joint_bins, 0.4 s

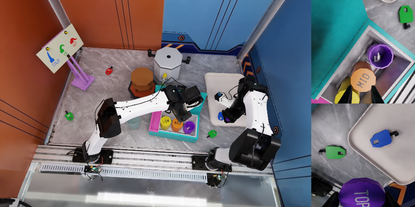R joints -16 80 67 -78 4 -60, 211 -379 143, -3 -7 -100, 70 -72 3, 58. L joints -65 122 116 -65 1 -6, 203 -138 147, 14 -29 -95, -87 -50 3, 27. Camera -141 -9 913, 46 1 -89, 6 -100 2

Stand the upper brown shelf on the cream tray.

159 108 120 121 123 152 150 146 88 75 159 135 141 105
